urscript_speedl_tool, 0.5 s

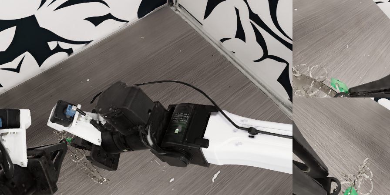R -135 537 214, -81 58 12, 15 1 99, 2. L -168 524 194, 37 56 74, 90 -41 -13, 17. Camera 753, 0 86 50, 100 0 0

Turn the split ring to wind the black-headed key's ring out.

speedl(in_tool([0.000, 0.003, 0.000, 0.00, 0.00, 0.00]), a=5) # right
rq_move(255) # right
speedl(in_tool([0.017, 0.000, -0.010, 0.00, 0.00, 0.00]), a=5) # left
rq_move(253) # left
